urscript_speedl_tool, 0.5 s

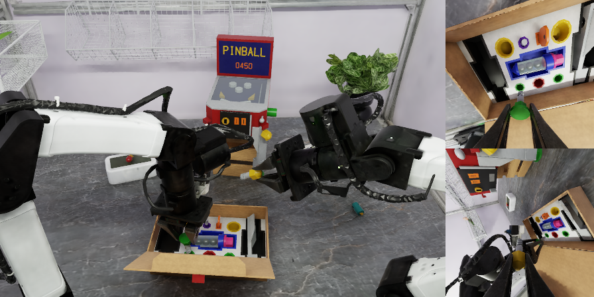R 70 452 552, -67 55 51, 32 82 -47, 20. L -75 585 516, 4 100 2, 94 -3 -33, 27. Camera 678, 0 58 81, 100 0 0

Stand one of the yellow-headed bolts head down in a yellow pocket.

speedl(in_tool([0.031, -0.044, -0.072, 0.68, -0.03, 0.13]), a=5) # right
rq_move(235) # right
speedl(in_tool([0.000, -0.001, -0.001, 0.00, 0.00, 0.00]), a=5) # left
rq_move(208) # left
